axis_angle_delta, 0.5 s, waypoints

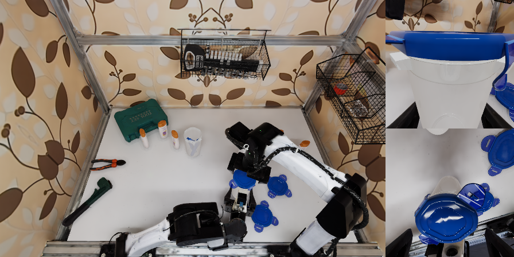R 235 -128 168, 1 -2 -100, -41 -91 1, 94. L 224 -126 65, 97 -25 3, -25 -97 5, 73. Camera -119 61 887, 63 1 -78, 0 -100 -1

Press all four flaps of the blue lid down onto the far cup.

right position: 0.2 -0.2 0.0; rotation: 0.09 0.03 1.00 53.4; gripper: 9.4
left position: -0.2 0.5 -2.5; rotation: 0.98 0.20 0.00 7.6; gripper: 6.2
